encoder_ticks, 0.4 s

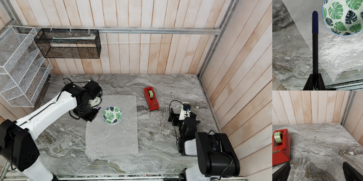R joints -4 88 12 63 1 0, 363 -330 115, 97 -8 -22, -9 -100 -1, 93. L joints -30 99 86 -73 -8 -1, 299 162 154, 13 8 -99, -46 -88 -14, 8. Camera -115 -61 877, 63 -2 -77, -2 -100 2
2006,3045,2185,2768,2063,2050,93,1711,3170,3028,1215,1958,2031,8

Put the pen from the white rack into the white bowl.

2006,3045,2185,2768,2063,2050,93,1656,3337,3124,1221,2053,1995,2
